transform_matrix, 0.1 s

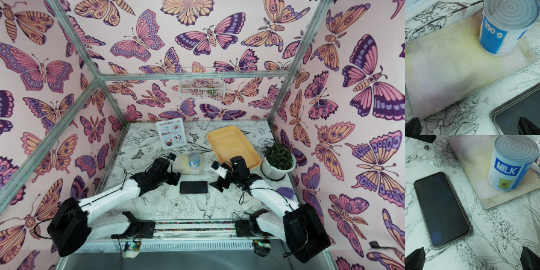R 231 -109 104, 33 71 -62, 90 -43 -1, 90. L 264 120 102, 58 -30 -75, -45 -89 0, 91. Camera -120 -51 891, 63 1 -77, -1 -100 -2
right matrix: 0.274 0.904 0.329 0.231 0.560 -0.428 0.710 -0.109 0.782 -0.010 -0.623 0.104; gripper: 0.090
left matrix: 0.672 -0.454 0.584 0.264 -0.341 -0.891 -0.300 0.120 0.657 0.002 -0.754 0.102; gripper: 0.091

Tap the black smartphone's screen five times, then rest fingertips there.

done
